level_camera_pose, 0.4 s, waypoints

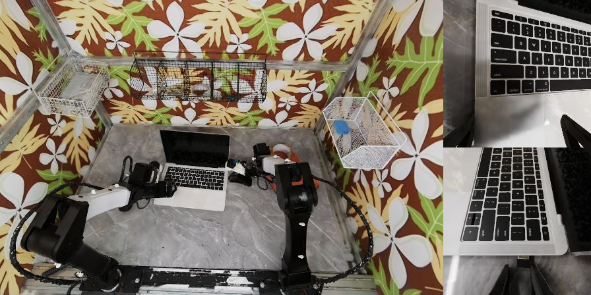R 52 874 501, -74 66 9, 11 -1 99, 23. L -242 856 434, 32 83 45, 94 -32 -9, 94. Camera 888, 0 79 61, 100 0 0
R513719375426566509511499599023 L440714359532583545594468491094

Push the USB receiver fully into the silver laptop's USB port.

R515718376439579508512499599017 L441714358534583545594468489094
